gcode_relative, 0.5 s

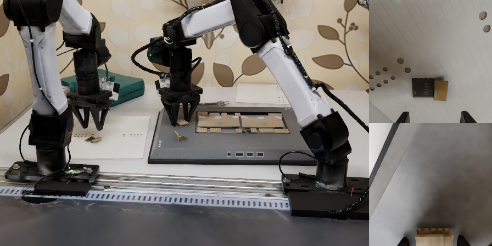R 281 47 47, 1 1 -100, 61 -79 0, 39. L 216 271 51, -3 -4 -100, -38 -92 5, 44. Camera -973 -93 534, 93 10 -37, 10 -99 0

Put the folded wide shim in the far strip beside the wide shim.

T1 G91 G1 X1.7 Y-1.6 Z19.7 A0.2 B-0.2 C0.7 S24.2
T2 G91 G1 X-0.9 Y-4.3 Z-26.9 A1.3 B-0.8 C-1.0 S34.5
